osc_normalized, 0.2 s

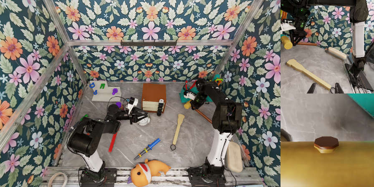R 417 -322 75, 3 4 -100, 63 -78 -1, 17. L 280 41 211, 0 -100 5, -93 2 37, 23. Camera -119 66 889, 64 1 -77, 0 -100 -1

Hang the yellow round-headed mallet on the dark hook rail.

[-0.044, 0.035, 0.094, 0.087, -0.090, -0.129, 1.00, -0.041, -0.009, 0.010, -0.008, -0.220, 0.004, 0.18]
